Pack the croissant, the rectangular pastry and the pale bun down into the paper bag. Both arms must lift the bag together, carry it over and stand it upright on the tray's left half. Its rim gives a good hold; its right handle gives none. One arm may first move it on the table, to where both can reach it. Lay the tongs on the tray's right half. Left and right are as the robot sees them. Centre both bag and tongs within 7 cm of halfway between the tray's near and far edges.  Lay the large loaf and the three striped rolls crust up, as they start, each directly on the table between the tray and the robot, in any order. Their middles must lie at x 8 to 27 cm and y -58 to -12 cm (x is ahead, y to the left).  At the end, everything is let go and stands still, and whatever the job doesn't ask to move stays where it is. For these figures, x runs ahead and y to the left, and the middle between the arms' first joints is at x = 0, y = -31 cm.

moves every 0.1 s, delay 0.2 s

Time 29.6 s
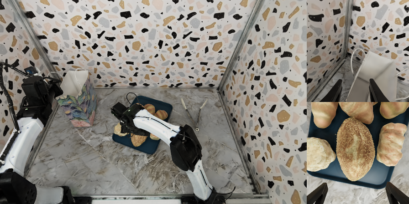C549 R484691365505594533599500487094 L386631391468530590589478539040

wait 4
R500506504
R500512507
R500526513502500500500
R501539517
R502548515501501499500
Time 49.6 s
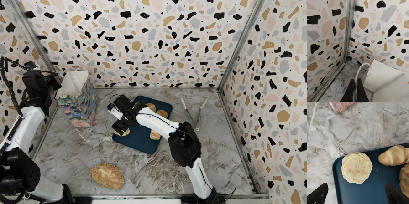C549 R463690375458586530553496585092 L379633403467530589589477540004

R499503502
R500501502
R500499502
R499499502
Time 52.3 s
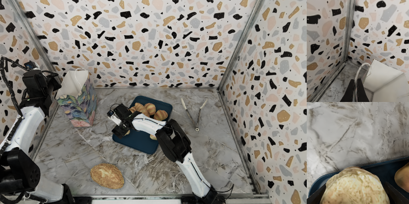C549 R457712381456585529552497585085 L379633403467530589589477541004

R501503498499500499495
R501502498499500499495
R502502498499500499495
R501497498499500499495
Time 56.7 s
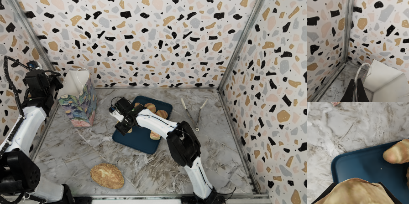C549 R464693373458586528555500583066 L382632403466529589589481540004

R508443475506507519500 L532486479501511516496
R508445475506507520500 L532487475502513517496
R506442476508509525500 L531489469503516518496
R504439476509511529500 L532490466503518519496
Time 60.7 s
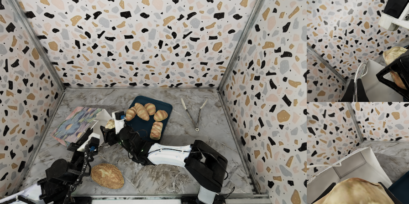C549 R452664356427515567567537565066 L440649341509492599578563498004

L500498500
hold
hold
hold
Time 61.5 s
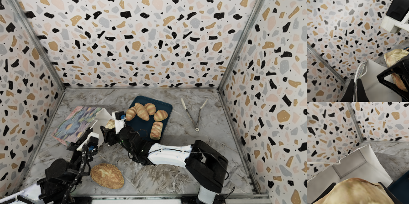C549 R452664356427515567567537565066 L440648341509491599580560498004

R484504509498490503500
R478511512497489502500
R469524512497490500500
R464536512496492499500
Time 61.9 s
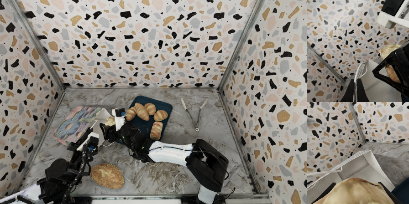C549 R451660358424512564563540567066 L440648341509491599580560498004

R462539512497495498500
R463536513498497499500
R469528511
R474523507
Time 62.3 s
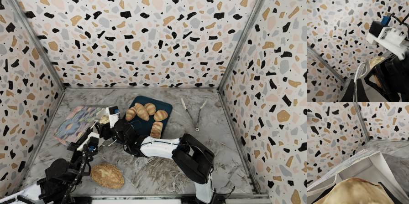C549 R441667363421515560560541569066 L440648341509492599580561498004

R483517503500498501527
R489513500500498501527
R492512499500498501517
R493512498
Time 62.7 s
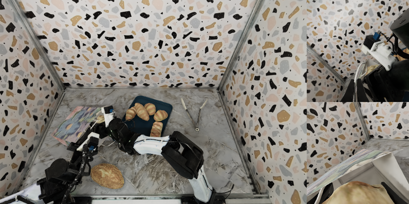C549 R436670367421515560560541569083 L440648341509492599580561498004

R493512498
R493512498
R494511499
R496509498
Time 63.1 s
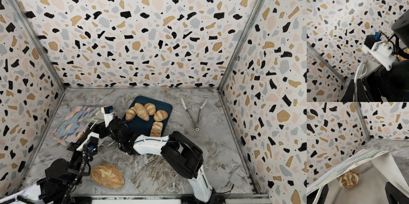C549 R435671367421514560559541569092 L440648341509492599579561498004

R497506498
R499503498
R500503499
R500503500
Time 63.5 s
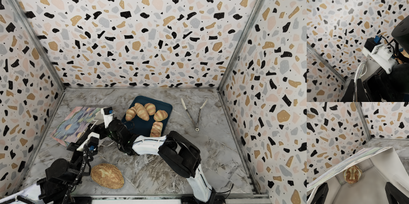C549 R434673367420513559558542570092 L440648341509492599579561498004

R500503500
R500503500
R501503500
R501502500
R501502500
hold
R501502500
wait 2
R501502500
hold
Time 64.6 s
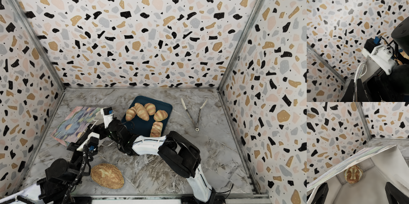C549 R434673366420513558558542570092 L440648341509492599579561498004

hold
hold
hold
hold
hold
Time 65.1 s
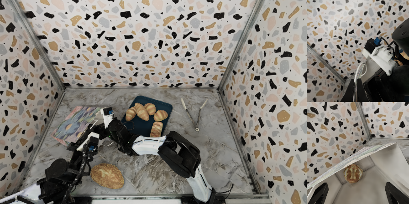C549 R434673366420514558558541570092 L440648341509492599579561498004

R506496497
R512493494
R529483486 L499500500500500499496
R543468478 L499500500499500498496
R554452472 L499499500499500497496
R557440472503499505500 L500499500499500497496
R562457483497505499500
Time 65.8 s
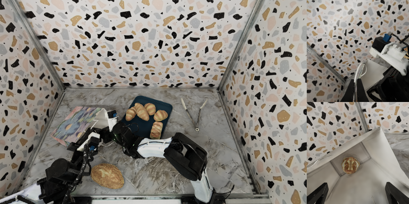C549 R442674361421519558560541569092 L440648341509492599579562498004

R566482494491511491500
R565513508483517482495
R564537515478522476495
R562550520474525472495
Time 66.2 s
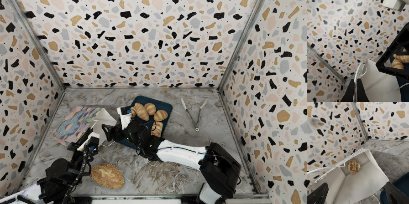C549 R459657356422518560561543567091 L440648341509492599579561498004

R561548522474526472495
R560539522476527473495
R560542522476527472495
R560549520474527471495
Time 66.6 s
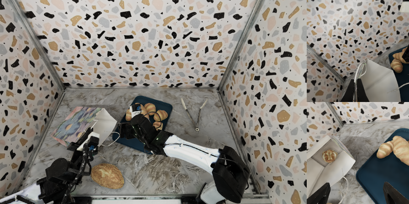C549 R475667361444549567583538542084 L440648341509493599579561497004

R562552517473527470495
R562550515474527471495
R562546512475526471495
R553537506480521476495
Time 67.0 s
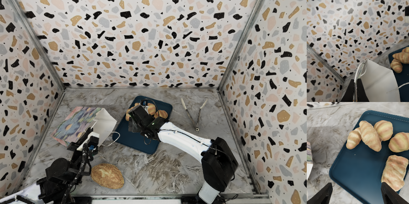C549 R489679370476575562597521512078 L440648341509493599580560497004

R545528501484517480495
R533515496490510486495
R522505496495506490500
R517500497497504493500
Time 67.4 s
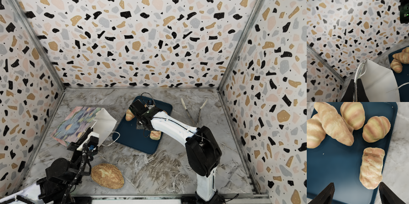C549 R500690374503588548600502490071 L440648341509493599580560497004

R514499498499503494500
R512499499499503495500
R512500500499503495500
R510500500499502496500
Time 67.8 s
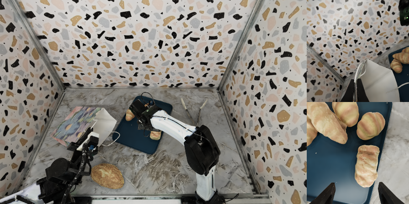C549 R502691374507589546599498488069 L440648341509493599580560497004

R507500501500502497500
R504502500
R501502500
hold
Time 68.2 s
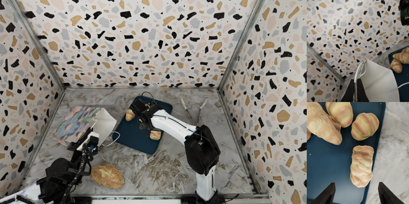C549 R504691374511588545599495486069 L440648341509493599580560497004

hold
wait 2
R500505503499499499504
R501510506499500498500
R504522513497500494516
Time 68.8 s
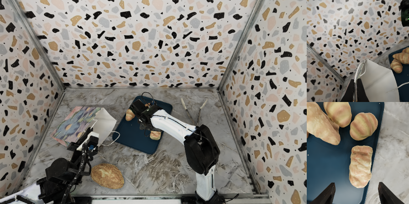C549 R505691374512588545599494486070 L440648341509493599580559497004

R507531519496500492513
R508537518497500493509
R509538512499499495500
R506530506501498497495
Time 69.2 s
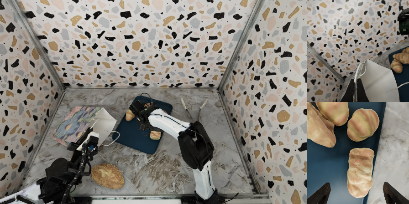C549 R506699377518589541598488484085 L440648341509493599580559497004

R505527502501498499495
R503524501501498499495
R504522501500498499495
R504518500500498499495
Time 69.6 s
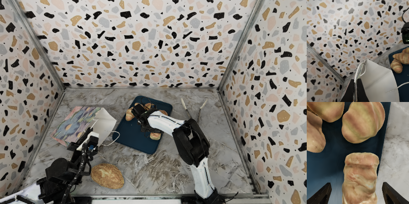C549 R507707379520589541598485484082 L440648341509493599580559497004

R504515500500499499495
R504511499500499499495
R503509499499499499495
R504508498499499499495
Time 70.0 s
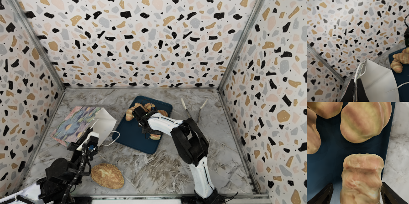C549 R508711380520589542598485484075 L440648341509493599580559497004

R504507497499499499495
R504507497499499499495
R504507497498499499495
R503505497498499499495
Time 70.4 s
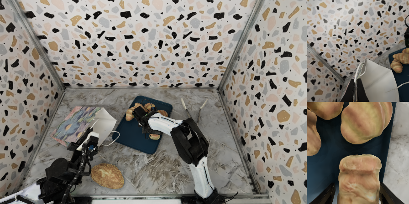C549 R508712380520588542598486484069 L440648341509493599580559497004

R501502499499499499495
R501502498499499500495
R500502498499499500495
R500501498499500500495
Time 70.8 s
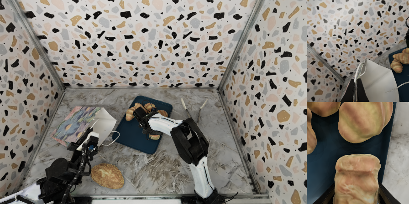C549 R509713380520589542598485485062 L440648341509493599580559497004

R500500499499500500495
R500495499499500500495
R500489499499500500495
R500476499499500500495
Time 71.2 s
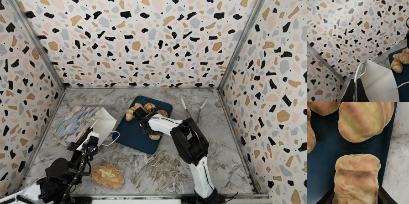C549 R509713380520589542598484486056 L440648341509493599580559497004

R499462500500500500495
R497449502501500501495
R497439502502500502495
R499444501502500502508
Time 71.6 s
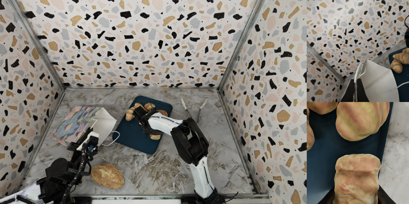C549 R509710379522589539597482486054 L440648341509493599580559497004

R500450499503500503500
R501463498502500502500
R501473498502500502500
R500477500503500503500
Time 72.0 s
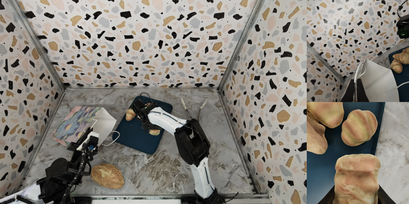C549 R509700380522589539597482486054 L440648341509493599580559497004

R499478501504500503500
R498478502504500504500
R498478502504500504500
R498479502504500504500
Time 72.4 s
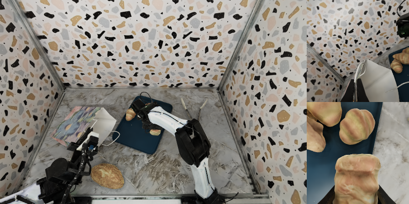C549 R509699379523589538597481486054 L440648341509493599580559497004

R497484502503500503500
R497492502
hold
R500504499
